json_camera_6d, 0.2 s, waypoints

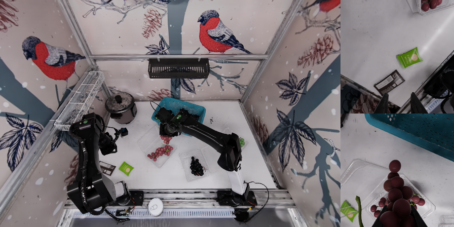R -29 115 826, -25 32 91, 97 10 23, 25. L -298 188 729, 14 56 82, 58 62 -52, 26. Camera 880, 0 -64 -77
{"right": {"position": [-0.029, 0.115, 0.826], "rotation": [0.021, -0.942, 0.335, 0.968, 0.103, 0.229], "gripper": 0.025}, "left": {"position": [-0.298, 0.188, 0.729], "rotation": [0.800, -0.551, 0.240, 0.584, 0.620, -0.524], "gripper": 0.026}}

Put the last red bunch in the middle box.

{"right": {"position": [-0.028, 0.159, 0.815], "rotation": [0.354, -0.924, 0.146, 0.935, 0.353, -0.032], "gripper": 0.019}, "left": {"position": [-0.299, 0.188, 0.728], "rotation": [0.803, -0.549, 0.230, 0.578, 0.626, -0.524], "gripper": 0.026}}
